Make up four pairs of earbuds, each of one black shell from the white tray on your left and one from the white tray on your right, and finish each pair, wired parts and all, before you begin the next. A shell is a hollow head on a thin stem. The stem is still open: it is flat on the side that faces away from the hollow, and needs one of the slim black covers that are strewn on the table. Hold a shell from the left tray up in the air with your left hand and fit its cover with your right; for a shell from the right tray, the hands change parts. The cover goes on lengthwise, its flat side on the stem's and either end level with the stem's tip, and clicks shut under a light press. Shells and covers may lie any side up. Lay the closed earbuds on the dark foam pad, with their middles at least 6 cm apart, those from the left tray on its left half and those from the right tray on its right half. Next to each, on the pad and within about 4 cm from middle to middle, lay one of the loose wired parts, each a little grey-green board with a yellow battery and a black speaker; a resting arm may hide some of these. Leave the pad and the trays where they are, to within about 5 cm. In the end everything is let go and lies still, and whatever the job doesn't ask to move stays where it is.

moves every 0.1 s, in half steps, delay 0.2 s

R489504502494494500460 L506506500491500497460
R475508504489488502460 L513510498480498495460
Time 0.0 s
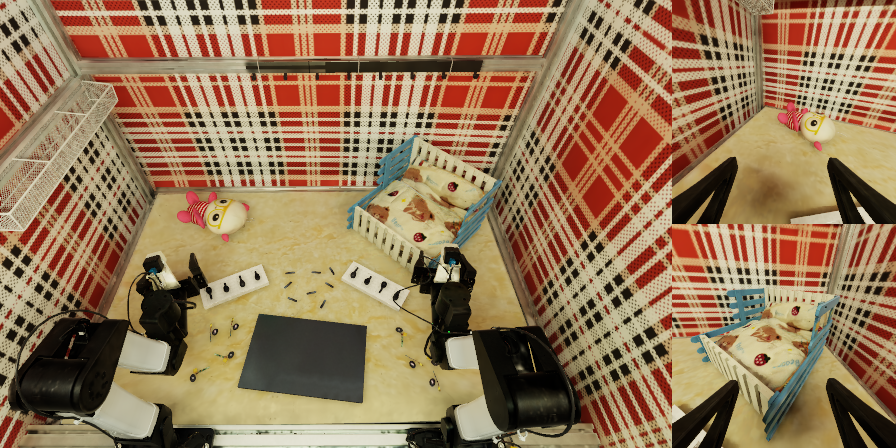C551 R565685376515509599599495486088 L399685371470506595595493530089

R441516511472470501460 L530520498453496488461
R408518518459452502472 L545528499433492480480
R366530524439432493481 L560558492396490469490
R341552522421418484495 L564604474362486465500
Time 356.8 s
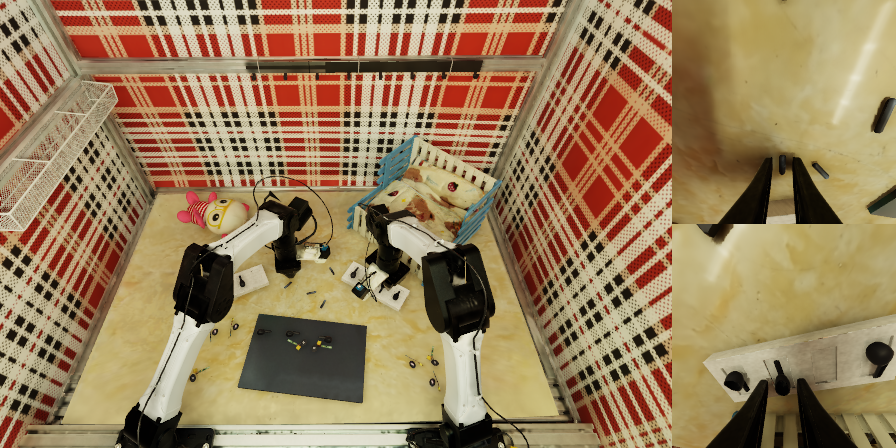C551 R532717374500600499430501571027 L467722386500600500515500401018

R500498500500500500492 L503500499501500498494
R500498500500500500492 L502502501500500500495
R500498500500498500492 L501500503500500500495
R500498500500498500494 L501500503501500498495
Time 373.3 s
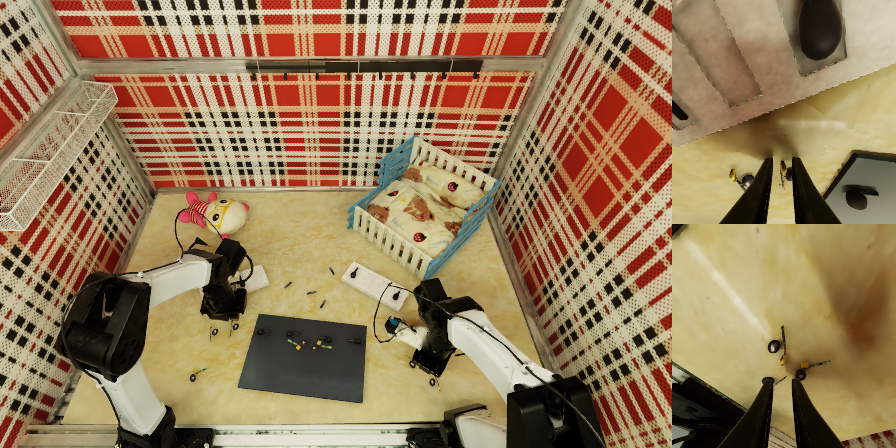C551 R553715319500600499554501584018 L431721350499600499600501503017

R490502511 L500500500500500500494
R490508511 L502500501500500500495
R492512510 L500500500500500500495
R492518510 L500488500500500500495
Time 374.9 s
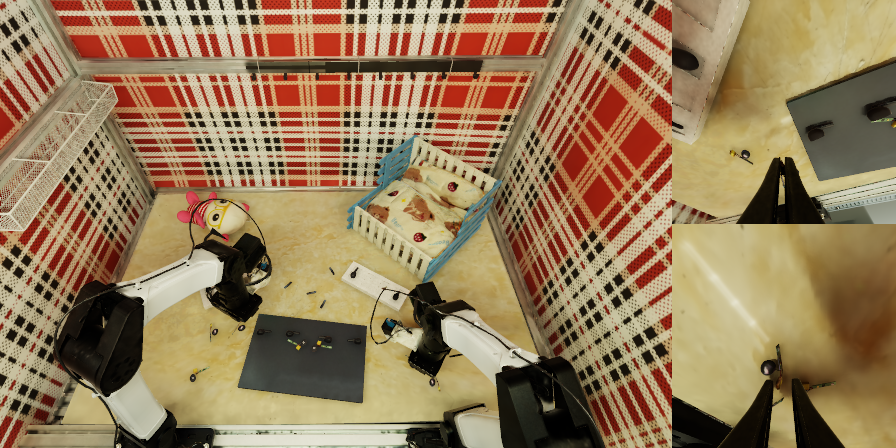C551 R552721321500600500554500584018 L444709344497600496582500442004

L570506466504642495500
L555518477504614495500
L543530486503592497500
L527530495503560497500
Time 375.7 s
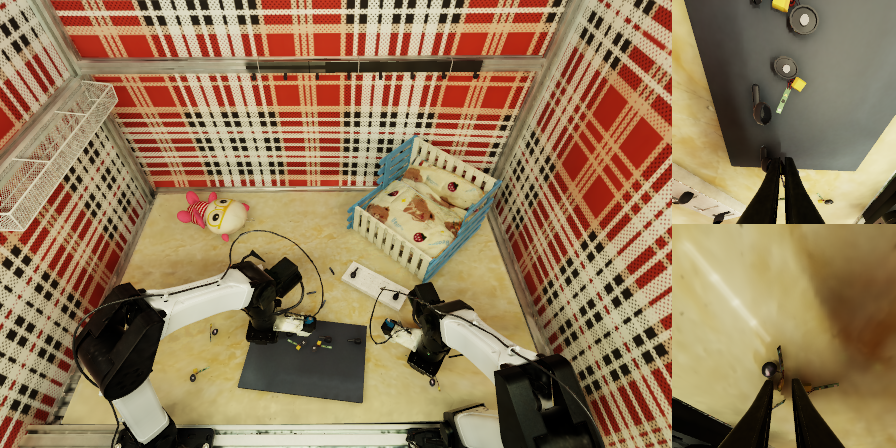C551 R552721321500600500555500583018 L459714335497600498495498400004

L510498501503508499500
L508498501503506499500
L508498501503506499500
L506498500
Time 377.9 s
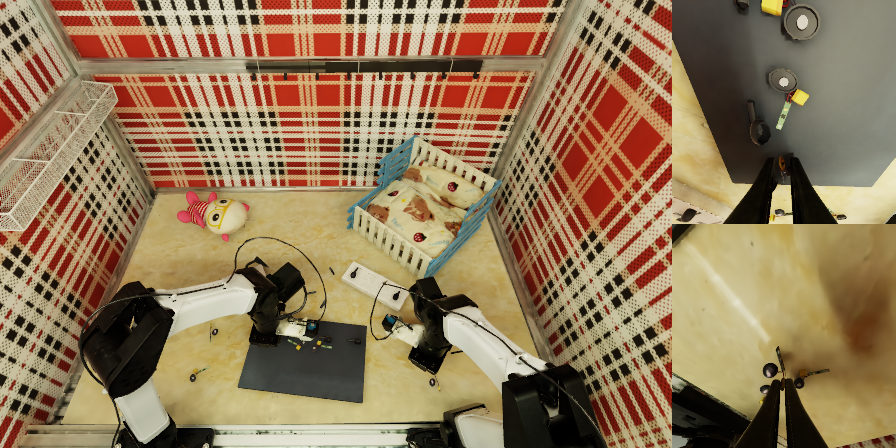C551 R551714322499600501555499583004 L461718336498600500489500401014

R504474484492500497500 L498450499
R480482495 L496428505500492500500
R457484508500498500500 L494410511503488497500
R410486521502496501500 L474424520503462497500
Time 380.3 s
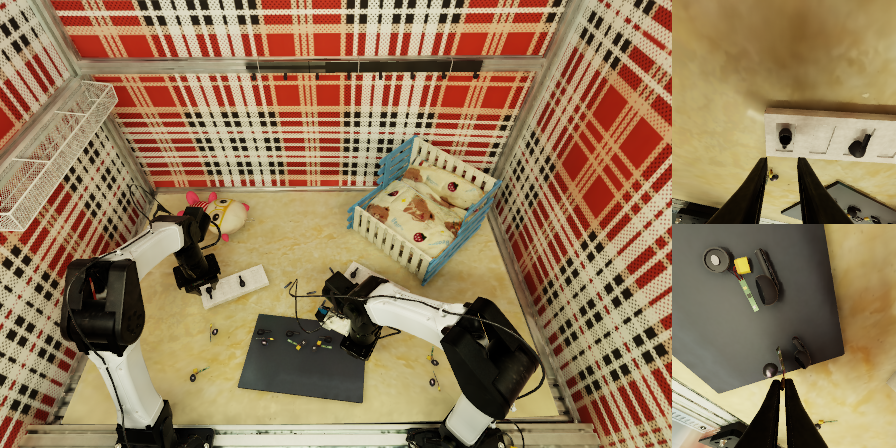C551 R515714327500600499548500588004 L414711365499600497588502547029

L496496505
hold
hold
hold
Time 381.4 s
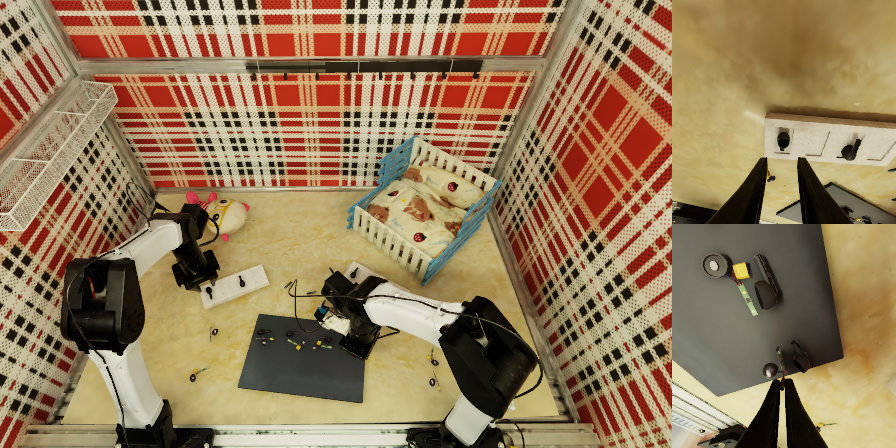C551 R514715328500600500548500588004 L413710367500600498587501550029

R510520491
R510514491
R510512489497500497514
R513512488497500497510
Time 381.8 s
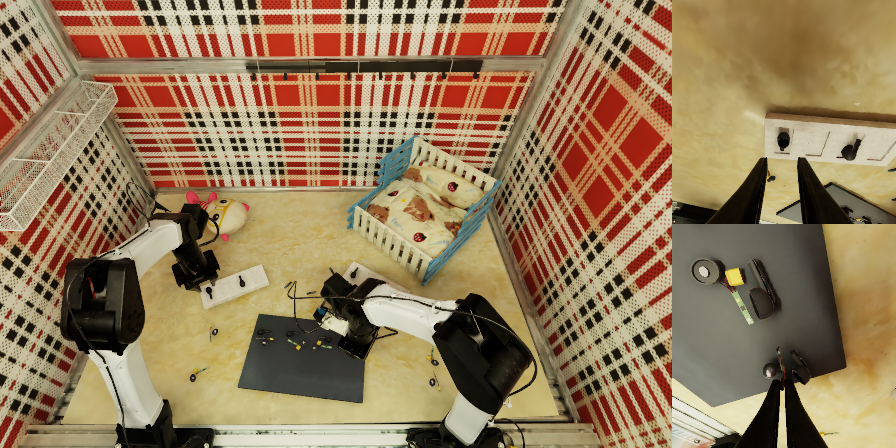C551 R513717329499600501548500588004 L413710367500600498587501550029

R513512488497500497505
R510510489
R506504494
hold
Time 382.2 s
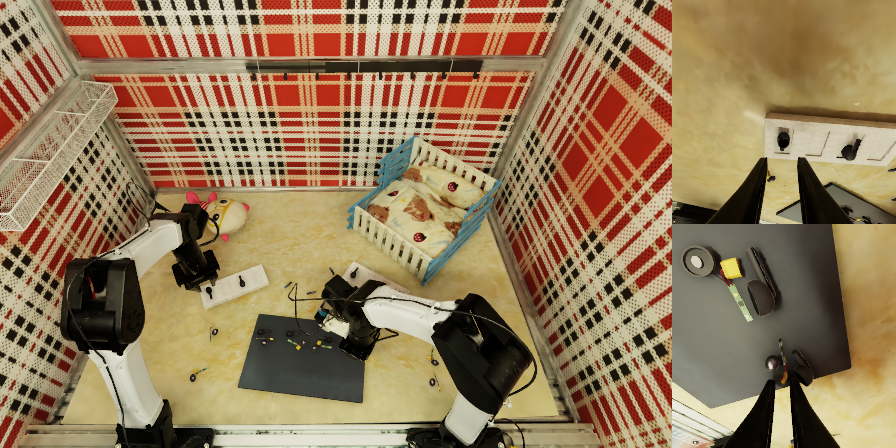C551 R514719328500600500548500588014 L413710367500600498587501550029

hold
R500494500
R499490502
R499466502
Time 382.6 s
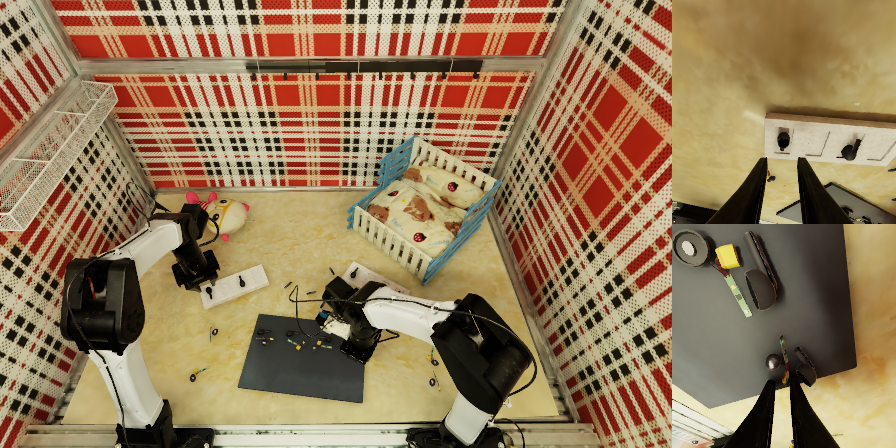C551 R515719327500600499548500588014 L413710367500600498587501550029

R499442502
R494420506502506501500
R489406513503512503500
R480426527502536501500
R474452537498558499500
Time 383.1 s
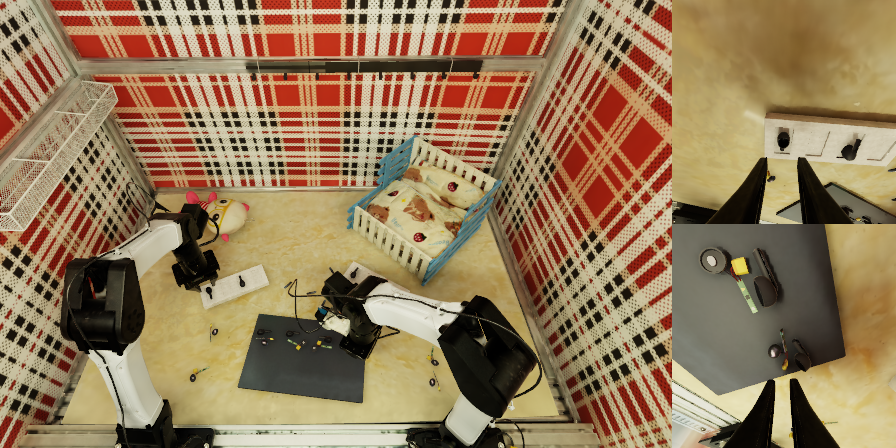C551 R514713328500600499549500587014 L413710367500600498587501550029

R457476561495594496508
R442494579493620495508
R432500595494642498505
R430500600498656499500
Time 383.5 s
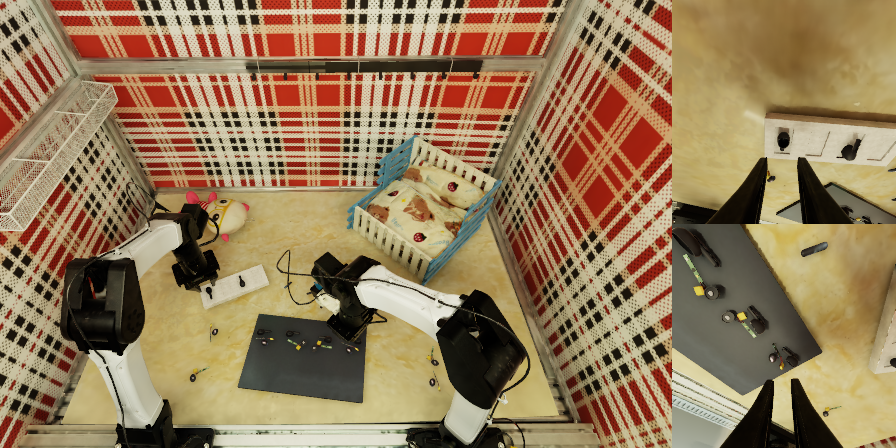C551 R507706336499600501571500570019 L413710367500600498587501550029

R437510592498650499500
R444520584496642499500
R465534557494614498500
R477538541495590496500
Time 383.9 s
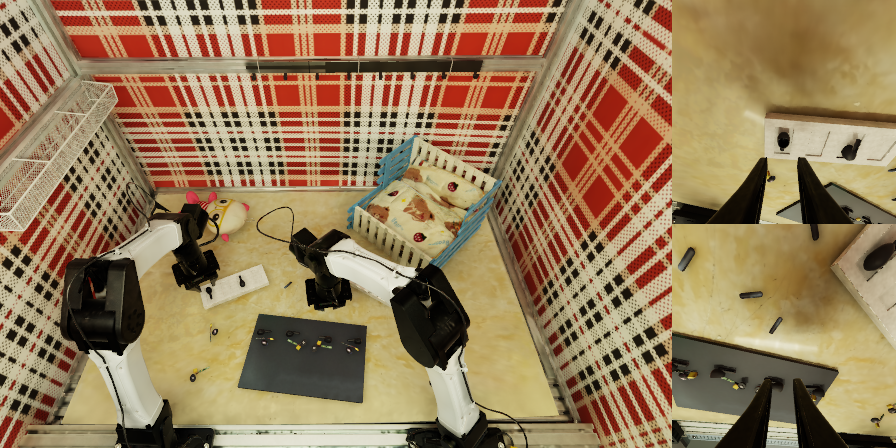C551 R493708352499600501600501508021 L413710367500600498587501550029

R493530519495558496500
R496518511498536499500
R500506506500520500500
R499502508500512500500
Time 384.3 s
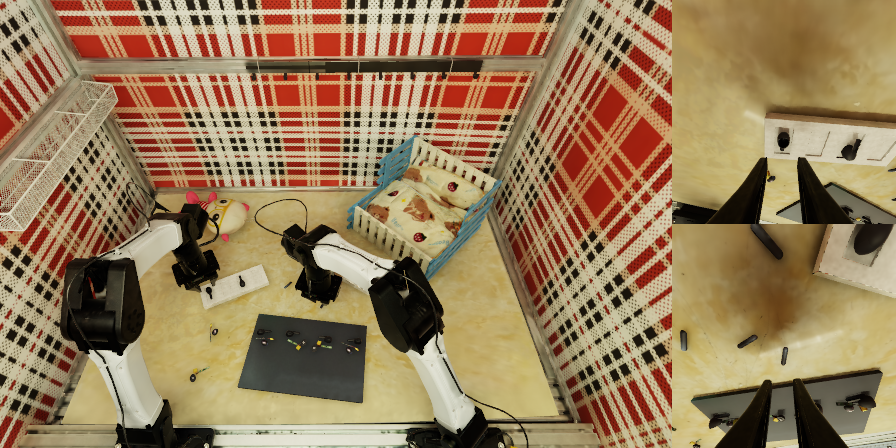C551 R489715358500600499594499467021 L413710367500600498587501550029

R502502507500506500500
R502502507
R502502507
R502502507
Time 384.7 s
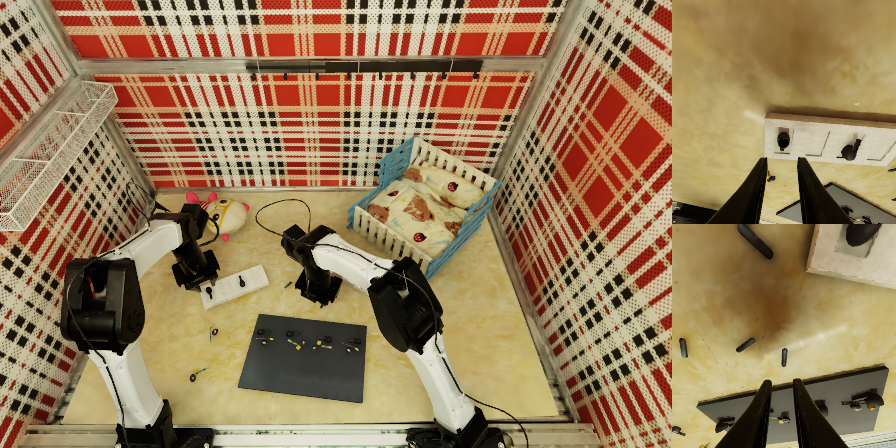C551 R489715358500600499593499462021 L413710367500600498587501550029

R502502507
R501502504
hold
R497498501
R497498501
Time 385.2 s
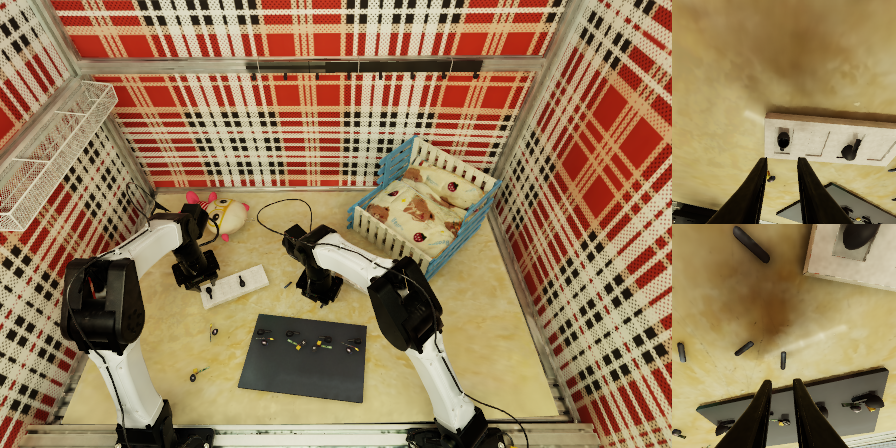C551 R489715359500600499592499461021 L413710367500600498587501550029

hold
hold
hold
hold
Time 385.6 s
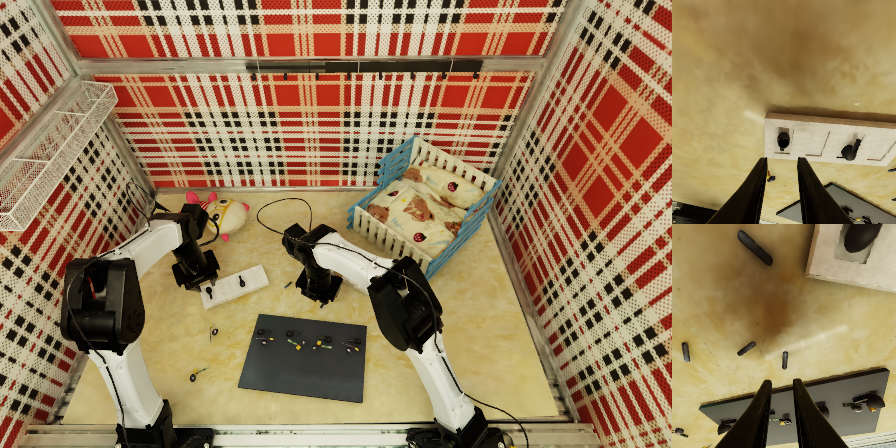C551 R489715359500600499592500461021 L413710367500600498587501550029

R502500501500502500500 L499500502500502500500
R505500504 L498500506500506500500
R508502507500506500500 L497502509500512500500
R510504508500506500500 L497506509500514500500
R510512508500506500500 L497514503500512500500
R507520505 L498520499500508500500
R504530501 L499526497
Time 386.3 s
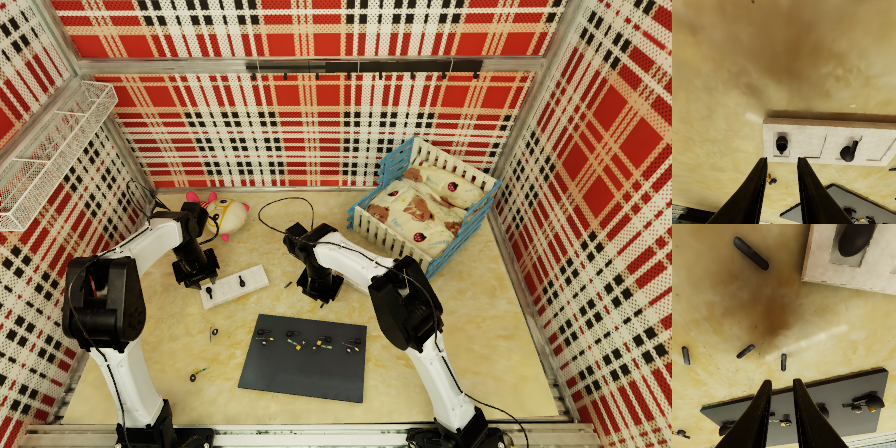C551 R490715360500600499591500459021 L413711368500600499589501546029

R505540498 L499536496
R506542496 L500540489
R506538496 L500536489
R506528496 L500526489
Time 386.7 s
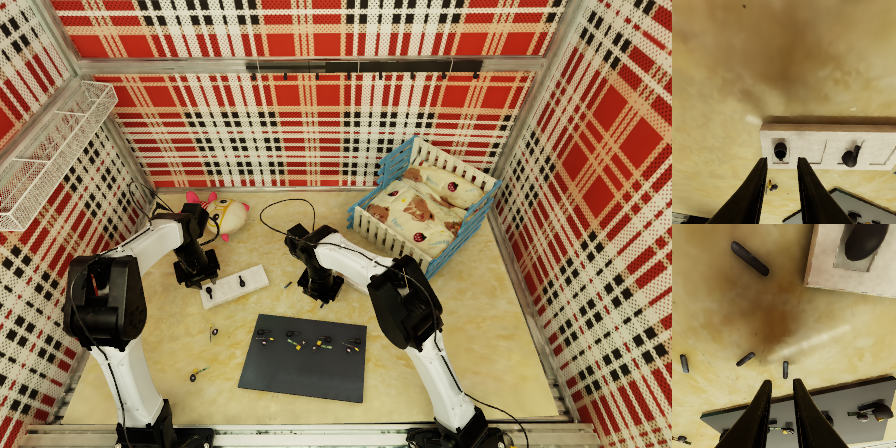C551 R490718361499600500591500458021 L413713369500600500590500543029

R506518496 L499518491
R506514496 L499514491
R506512496 L500514489
R506512494 L498514487
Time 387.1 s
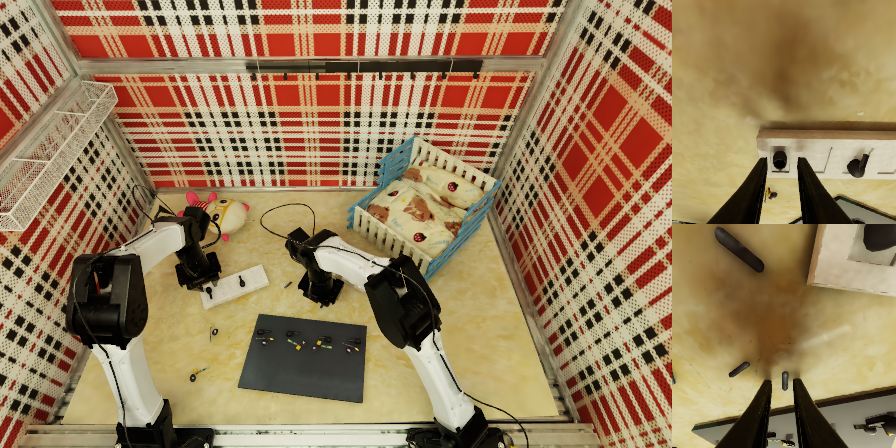C551 R490721361499600500591500458021 L413715370500600500590500543029

R506508494 L498514487
R505504498 L500512487
L500506494
hold
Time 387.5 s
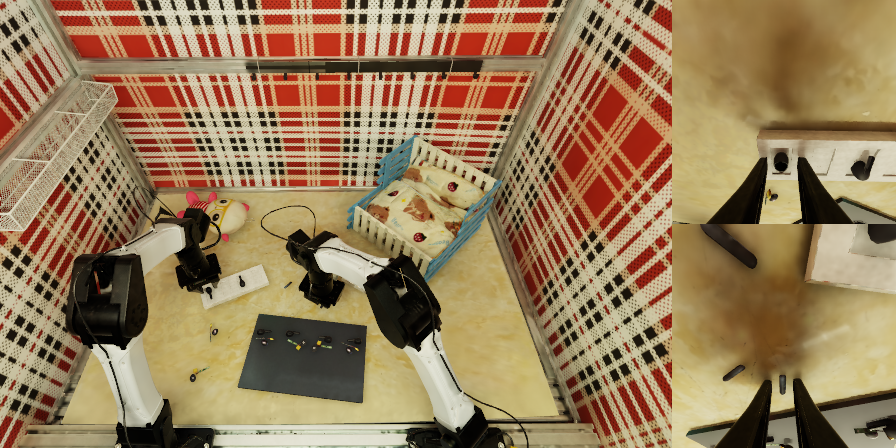C551 R490722361500600499591500458021 L413716369500600499590500543029

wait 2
R502502501499500497495 L501500498498500499495
R503502499499500497495 L501500498498500499495
R503502499499500497492 L501500498498500499492
R503502499499500497493 L500498500500500500492
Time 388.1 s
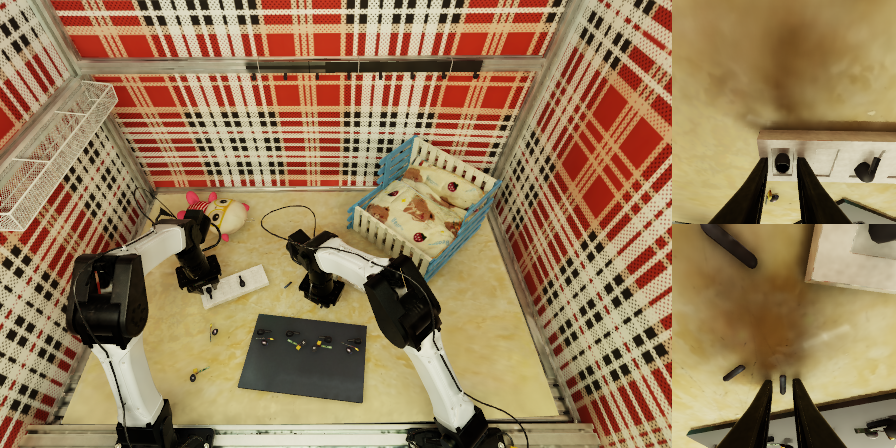C551 R490722361500600499591500458018 L413717368500600498590501543026

R503502499499500497494 L499498502500500500492
R503500499501500498495 L499498502500500500492
R503502499501500498495 L501498503500500500493
R503502499500500500495 L501498504502500501494
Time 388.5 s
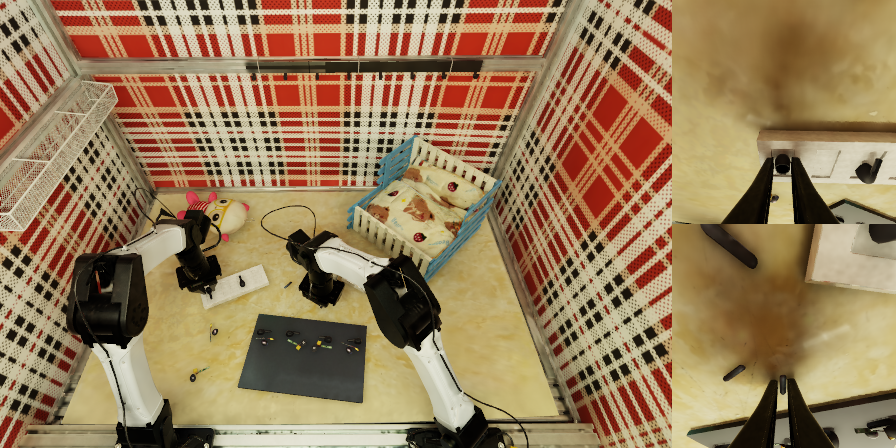C551 R490722361500600499591500458007 L413717368500600498590501543015

L501498503502500501495
L501498503502498501495
L499498502500498500506
R503502499501500498506
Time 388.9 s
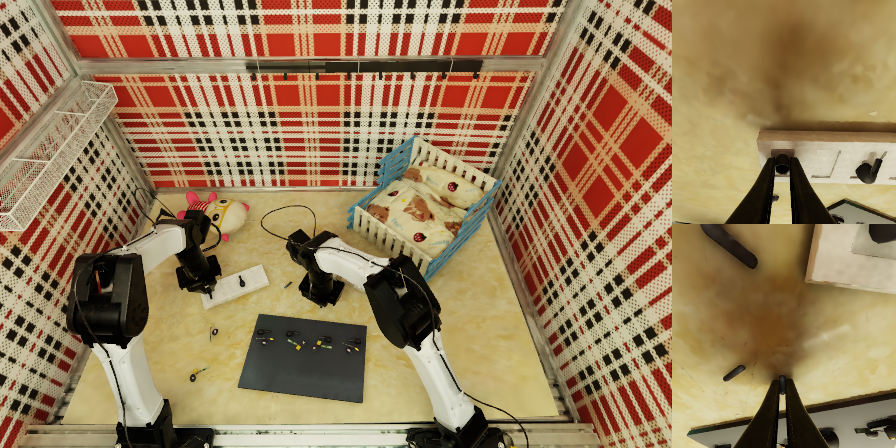C551 R490722361500600499591500458005 L413717368500600498590501543014

hold
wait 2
R503492499 L501488503
R503482499 L499478502
R503456499501498498500 L503454499502502501500
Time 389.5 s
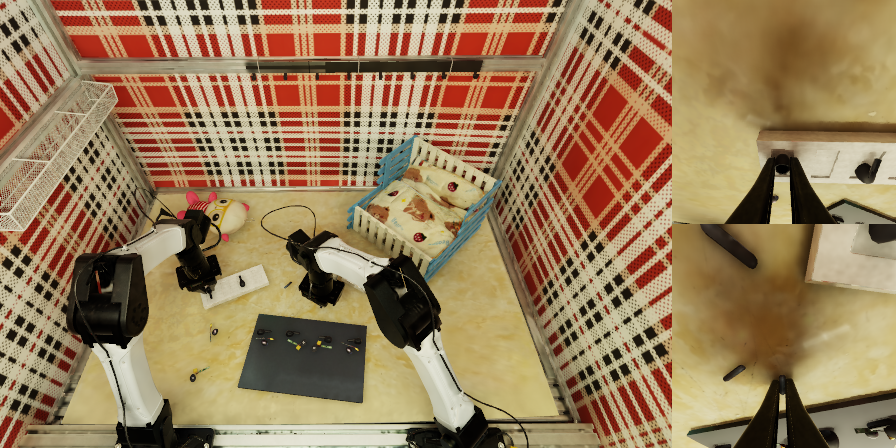C551 R490722361500600499591500458005 L413717368500600498590501543014

R503430499503496497500 L505436493502504501500
R502412494515480495500 L523426483515520505500
R498400495530464494500 L541416474526536509500
R503394486551436493500 L574414461550564514500
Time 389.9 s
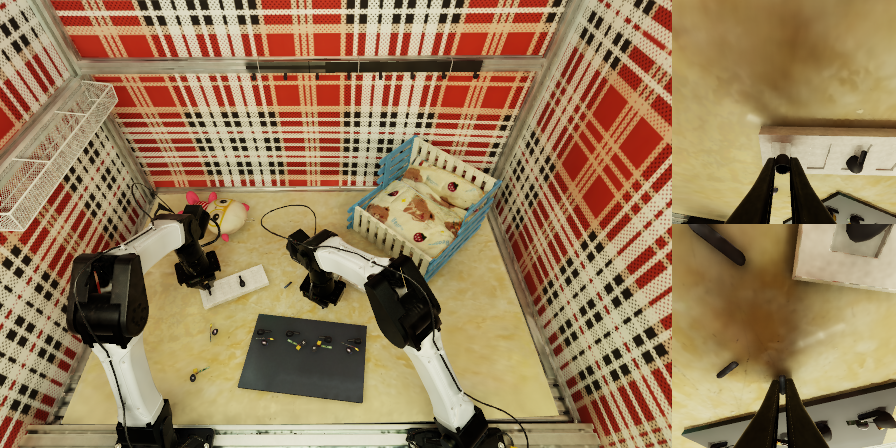C551 R492720360503600498591496458005 L413713369500600498590501543014

R501392475570410493500 L598422457567586515500
R495390477588392504500 L614428456585602507500
R483388494601380515500 L623424472596610498500
R471382509609378535500 L630418481604614482500
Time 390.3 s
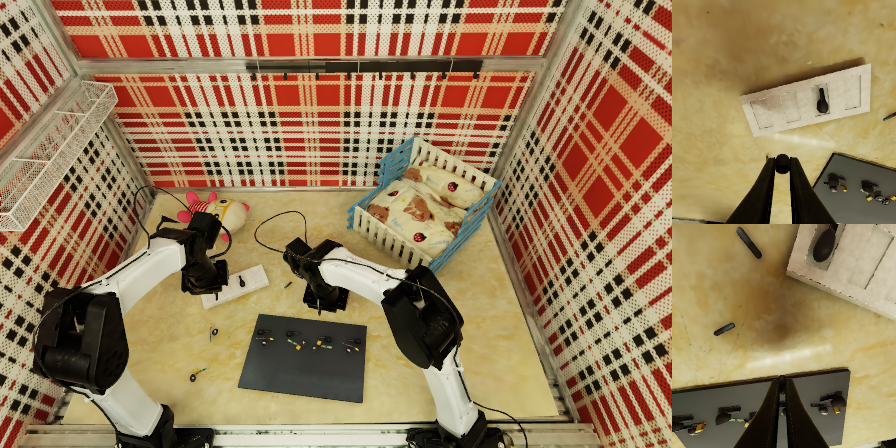C551 R497711352507598516599495486005 L425702359499598518599499512014

R456372516610374548500 L643410487605616468500
R443362516606374566500 L655404483601620449500
R433350508601370579500 L666396475595624436500
R434340495592368594500 L674388460586626420500
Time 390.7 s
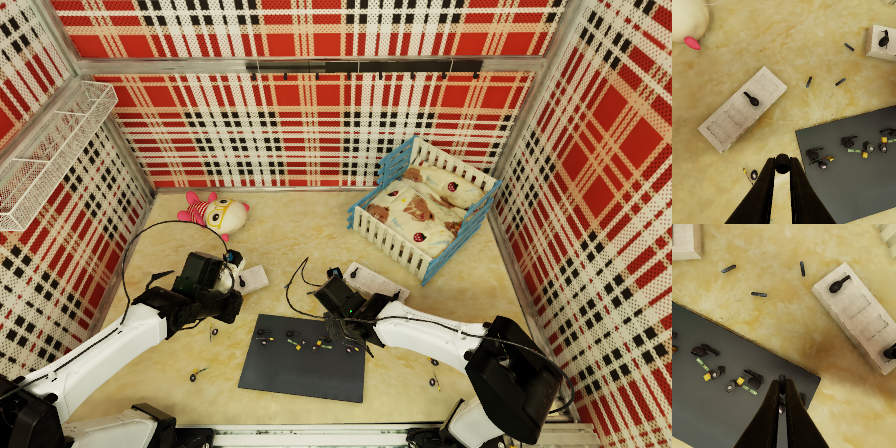C551 R503705343477585548591500543005 L442695350527581551591497458014

R431330473586362603500 L676378446579630409500
R431330454575366605500 L662378439567620407500
R439332438568370605500 L641378434558612408500
R454352433557388589500 L606384436549590422500
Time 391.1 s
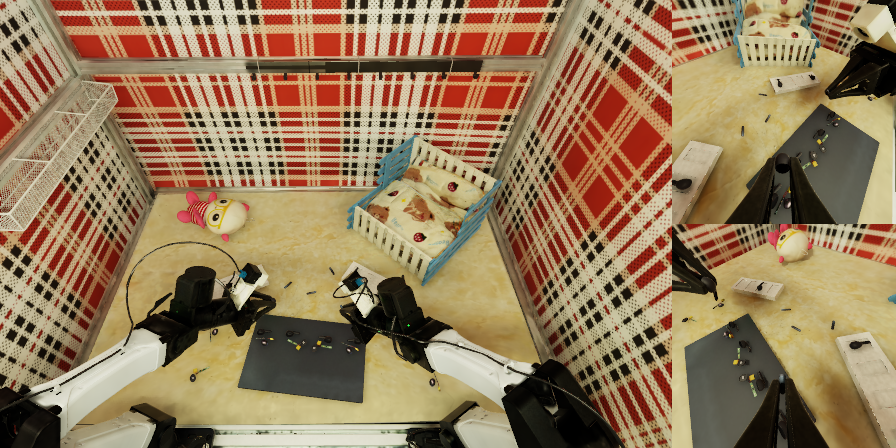C551 R503696345427552544558513580005 L465689346578547541552489415014

R472368430551408571500 L578390437541572434500
R481382440546434550500 L542408447534550453500
R490406452539456533500 L519424460529530468500
R495430466531472520500 L506438470525518479500
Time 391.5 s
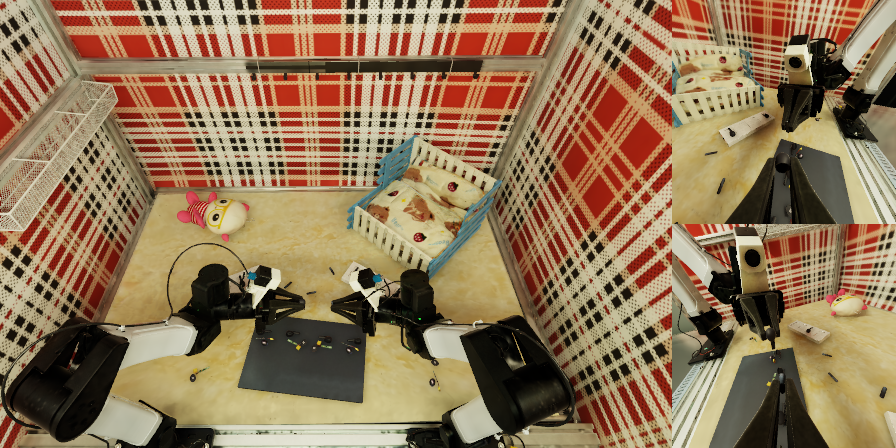C551 R497685341402513512514516598004 L481681341598514512513488402014

R497448478525482513500 L504456476517512487500
R499462485518488509500 L503470480514510490500
R500468489516490508500 L502474482513508492500
R498474493513494505500 L502478484511506493500
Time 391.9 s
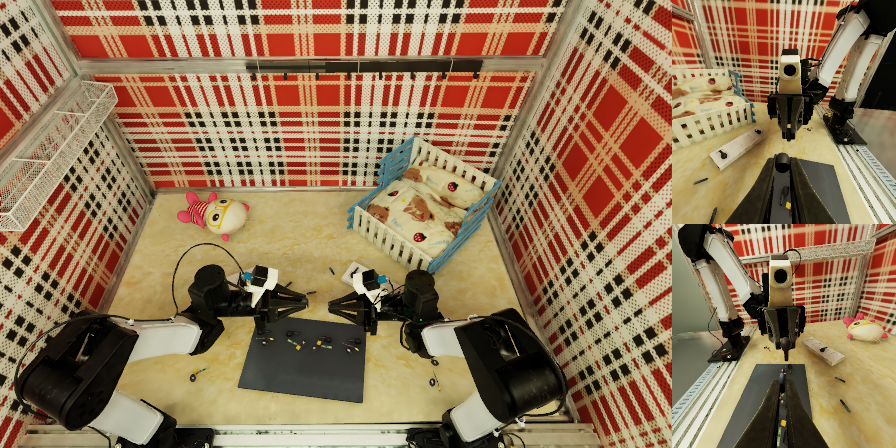C551 R496679337400503501501508600004 L483675339600505505505494400014

R499480497511496504500 L500486487508504496500
R499484502508498503500 L499492491
R499486504506500502500 L498498495
R499490504
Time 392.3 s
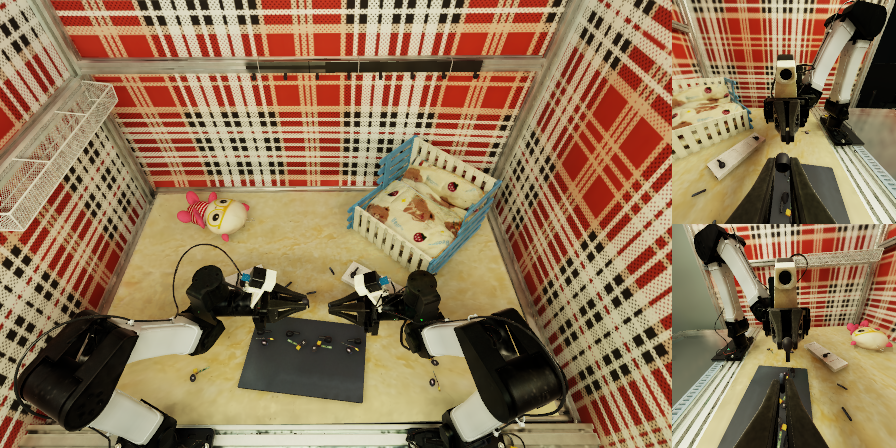C551 R496677335400501497497504600004 L483673338600502502502499400014

R499494504 L500504500
R499496502
hold
hold
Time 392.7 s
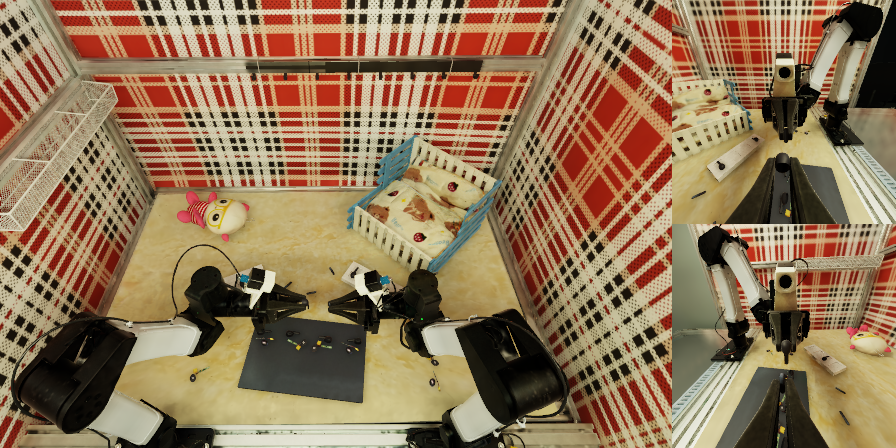C551 R496675335400500497497502600004 L483672337600501501501500400014

hold
R499504502
R499504502
hold
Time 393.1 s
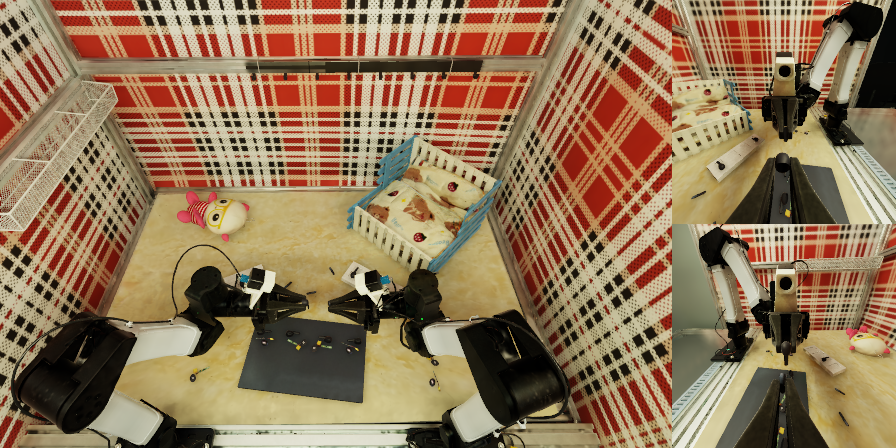C551 R496675335400500497497501600004 L483672337600501501501500400014

hold
hold
hold
hold
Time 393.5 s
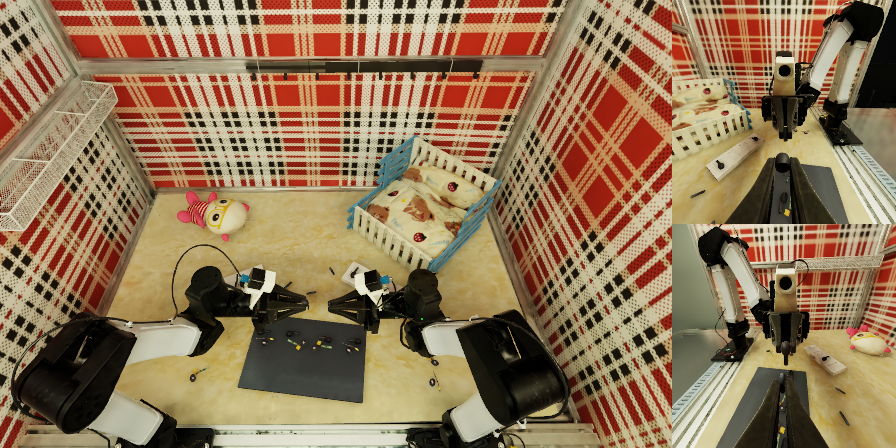C551 R496675335400500497497502600004 L483672337600502501501499400014

hold
R496502501
R491502501
R480502503502500501500
R469504504
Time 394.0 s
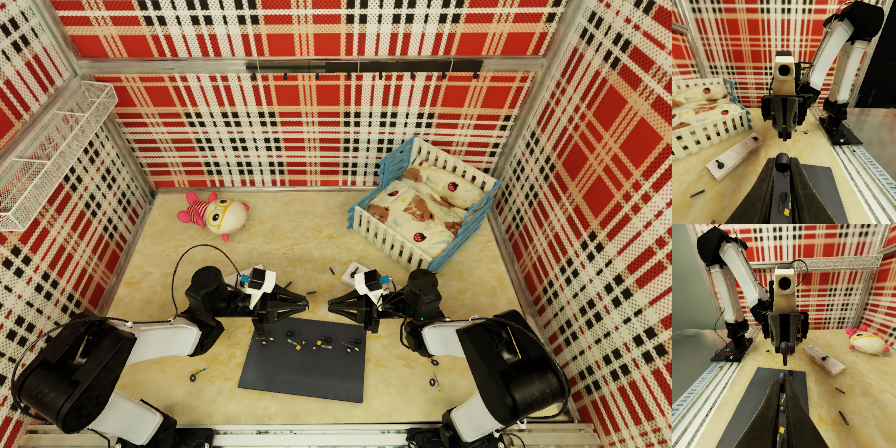C551 R496675336400500498498502600004 L483673337600502501501499400014

R461508503504500499500
R463508504
R473506505
R481508506
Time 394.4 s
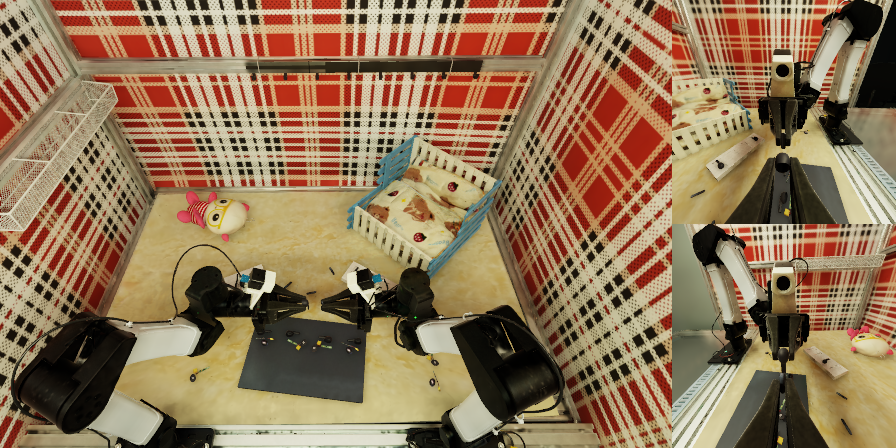C551 R492675336400500497497501600004 L483673337600502501501499400014

R490510505
R493510502
R496508499
R497506497
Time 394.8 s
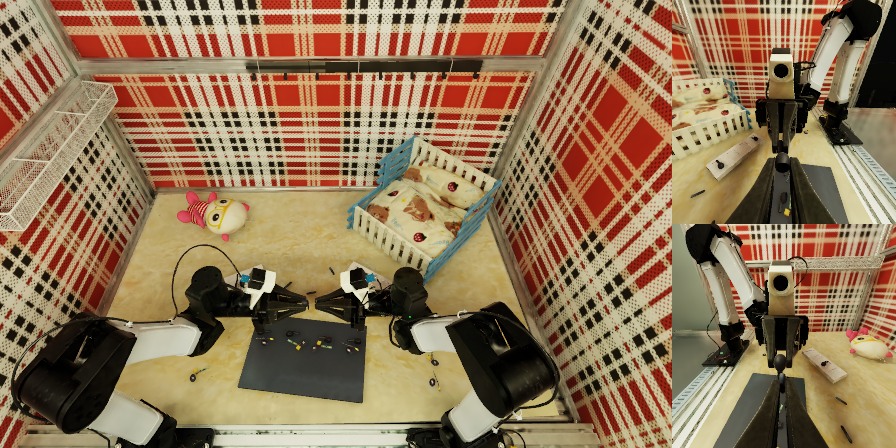C551 R489675337400500498498501600004 L483673337600502501501499400014

R497508497
R497506497
R499506497
hold
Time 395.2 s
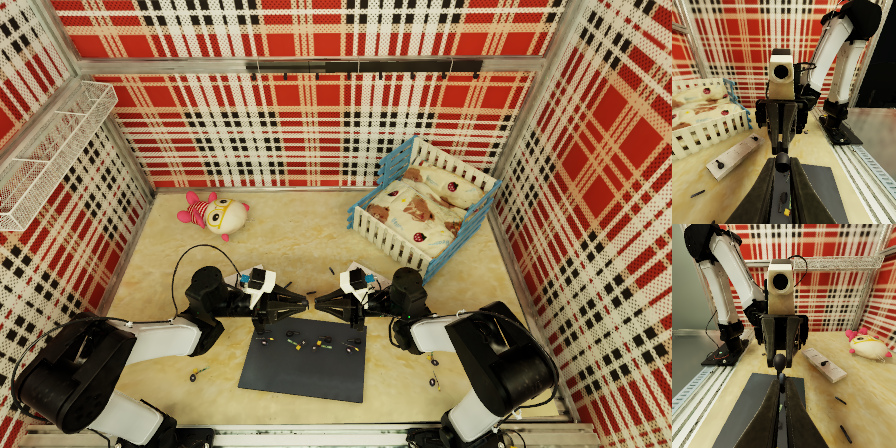C551 R489675337400500498498500600004 L483673337600502501501499400014

hold
hold
R497500497
R495500496
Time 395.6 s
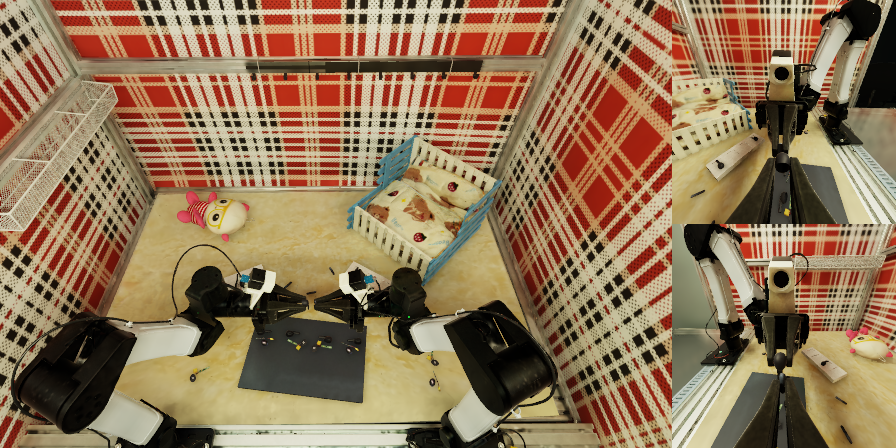C551 R489676337400500498498500600004 L483673337600502501501499400014

R489500496
R485500499
R483500500
R482498502
R484498503
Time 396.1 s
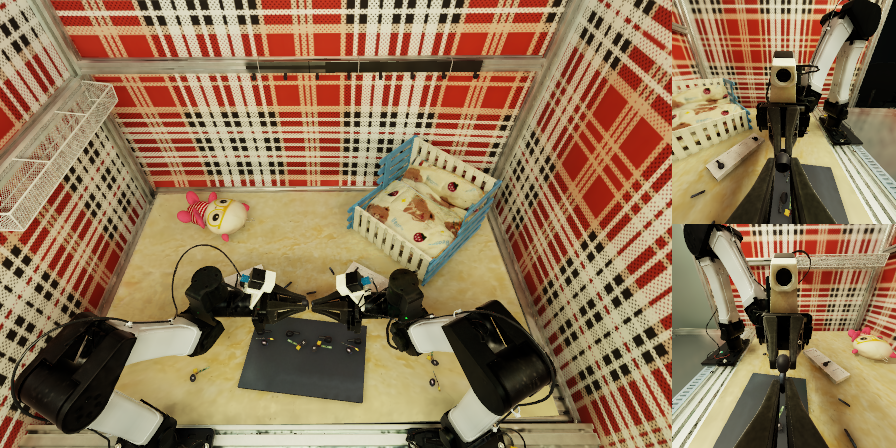C551 R487676336400500498498500600004 L483672337600502501501499400014

R486498503
R489498500
R491498501
R492498499
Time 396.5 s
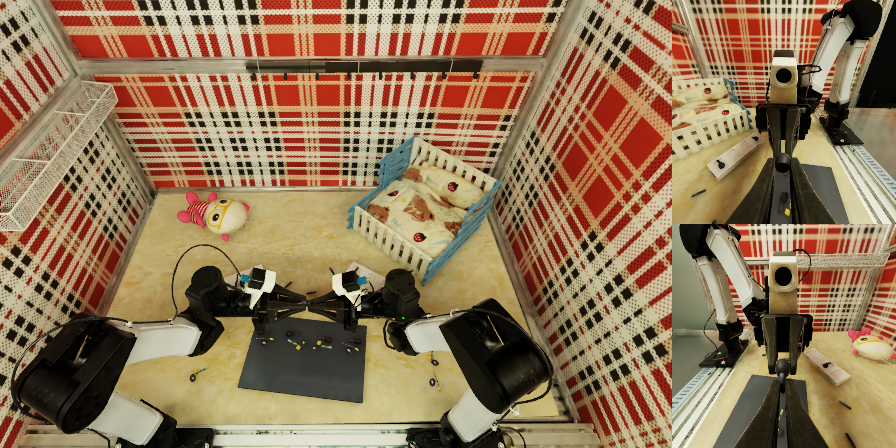C551 R485676336400500498498500600004 L483673337600502502502499400014

R492498499
R492498499
R492498499
R492498499
R492498499
R494498498502500501518
R497498497500500500518
R501498498502498501512
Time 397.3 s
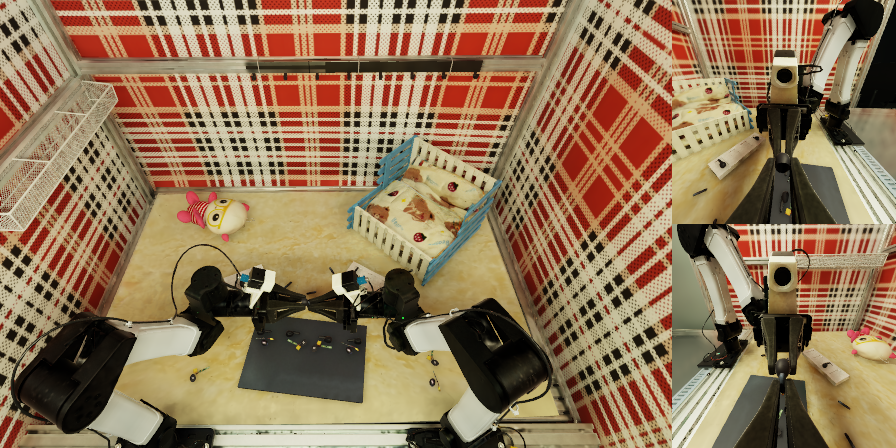C551 R485676337400500499499500600007 L483673337600502502502499400014

R511496506
R521496506 L491500501
R530496504 L485500501
R552498504 L473502499
R572498500 L460504498
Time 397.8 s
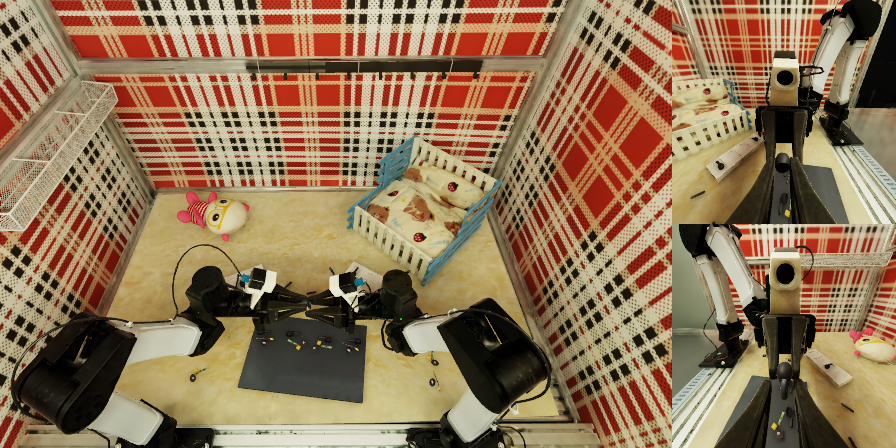C551 R485676336400500498498500600022 L484672337600502501501499400014

R574508507499504485500 L461520490498498516500
R567514515501506473500 L468536478497498533500
R553536542496514441528 L479566463496494564500
R549566571488524415528 L484596460494488593500
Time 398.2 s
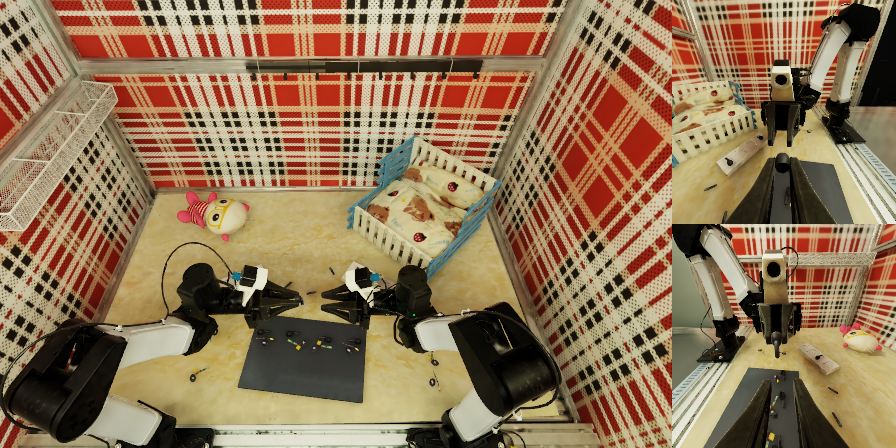C551 R493677340400503502502499600022 L479671338600503504503503400014

R555606596470536383515 L483640453495480626500
R572636613458550355500 L474676437497476656500
R588658627445556334500 L458696428511474678500
R607674630433560319500 L436702428523476691500
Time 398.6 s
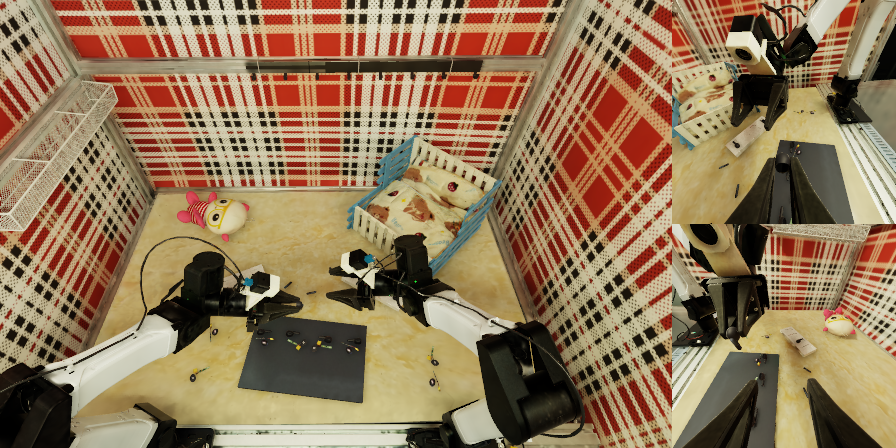C551 R496677353405528514512494599049 L481673334595531509506510401014

R614678603425556324500 L412700449530476677500
R624672574424554339500 L395690479534474659500
R623640525433544374500 L396650501531476620500
R614596490444536408500 L417602513530482583500
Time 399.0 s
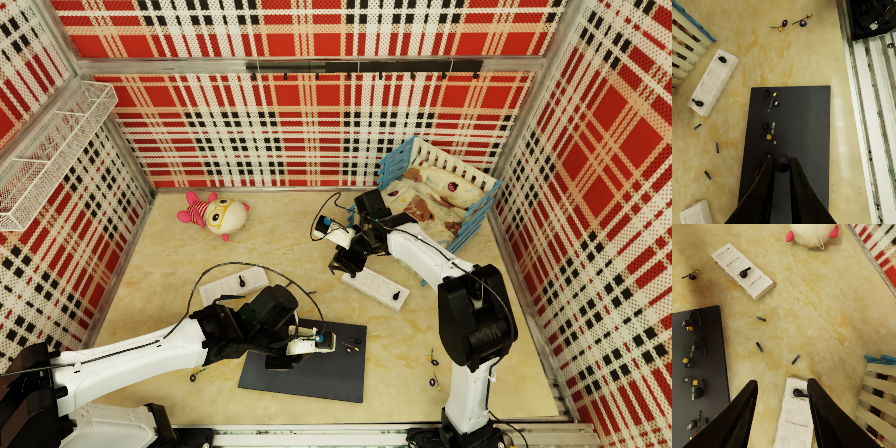C551 R499695381451585521535497594049 L485697320546587517494523403014

R590542468461526443500 L443554518522484546500
R561510467475518468500 L460532517514488526500
R543500464483512483500 L469520510507490517500
R528498474486510491500 L473520503502492513500
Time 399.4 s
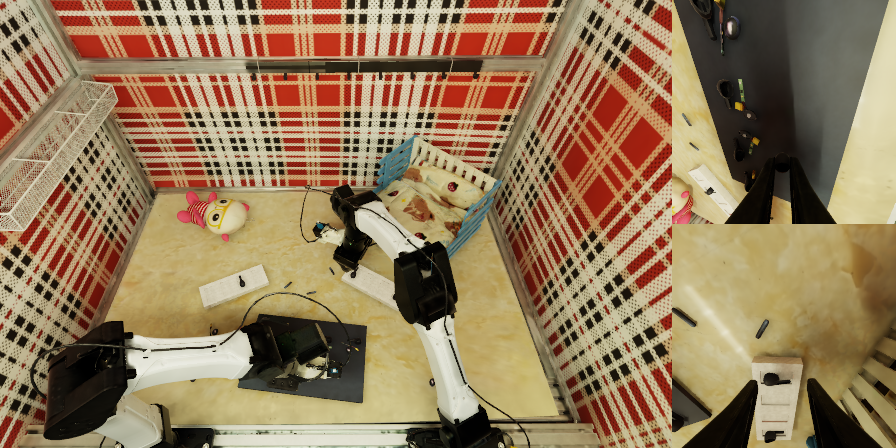C551 R510711386495600506547497588049 L476713319509595530488531406014

R519498481489508496500 L475520499500494513500
R514498484490508499500 L475520498500494513500
R514500486492508499500 L475520498500494513500
R513500488492506499500 L475520498498494512500
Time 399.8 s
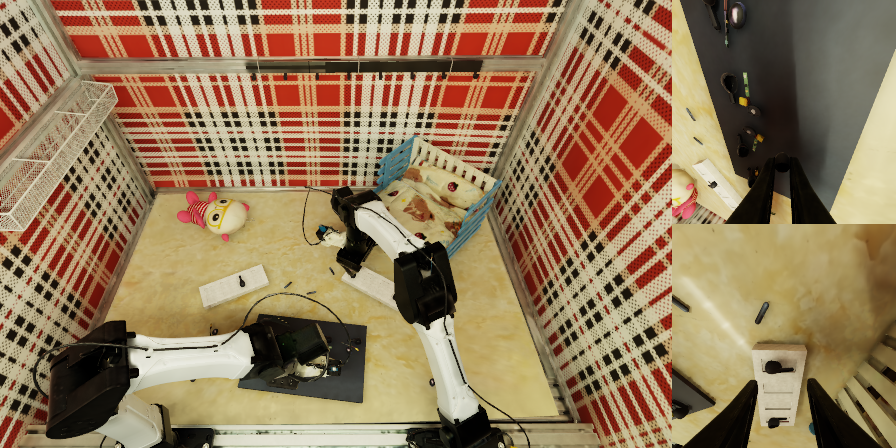C551 R513711384500600503549498587049 L476713321507594533489533406014

R509500493494504500500 L478518496499496510500
R506500494 L480512495497496508500
R503500499 L482508496497498508500
L487506495498500506500
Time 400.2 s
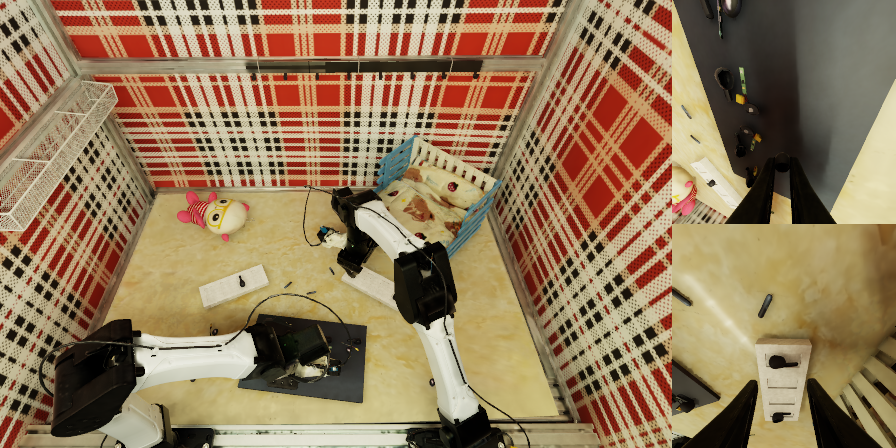C551 R514711382501600500550500587049 L475714321504594533490533406014

L491506497
L494502498
L498500499
hold
